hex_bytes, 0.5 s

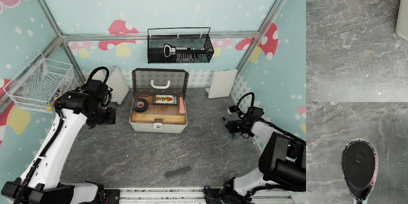R 463 741 416, -9 85 52, 99 2 15, 10. L -217 539 333, -2 95 33, 100 0 7, 68. Camera 795, 0 77 63, 100 0 0

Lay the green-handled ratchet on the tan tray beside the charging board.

9945D46A29438055F3FFF6E4A4C8C872881AA39464
